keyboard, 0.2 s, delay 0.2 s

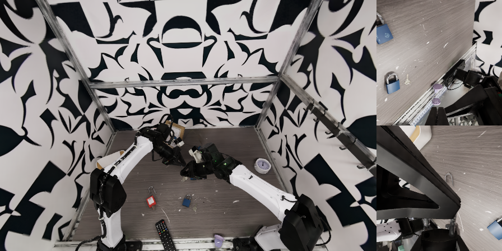R -27 660 326, -78 61 11, 62 76 18, 31. L -36 656 373, 72 66 -22, 65 -75 -13, 4. Camera 877, -1 72 70, 100 2 0

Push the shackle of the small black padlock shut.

R> x31 L> a1 x4
